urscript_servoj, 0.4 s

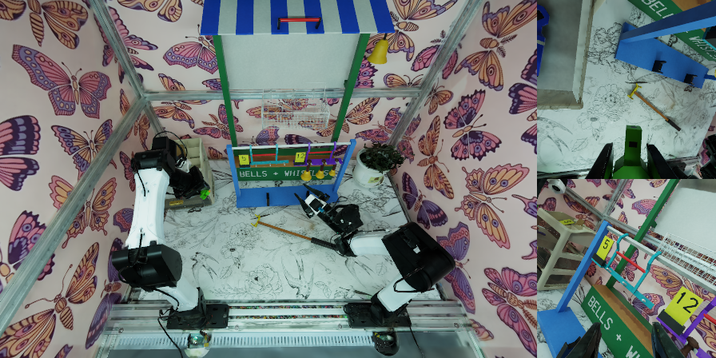R joints 29 95 30 78 -17 -30, 356 -56 252, 68 70 21, 52 -66 53, 39. L joints 8 95 106 -85 24 -19, 342 286 286, 32 -37 -87, 33 -82 47, 25. Camera -115 62 903, 63 0 -78, -1 -100 -1
servoj([0.5056, 1.6605, 0.5270, 1.3552, -0.3047, -0.5218]) # right
rq_move(142) # right
servoj([0.1387, 1.6578, 1.8563, -1.4802, 0.4178, -0.3324]) # left
rq_move(182) # left

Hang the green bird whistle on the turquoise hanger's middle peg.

servoj([0.4395, 1.5387, 0.5474, 1.3365, -0.8115, -0.7415]) # right
rq_move(141) # right
servoj([-0.0939, 1.5302, 1.6867, -1.3175, 0.8284, -0.7761]) # left
rq_move(196) # left
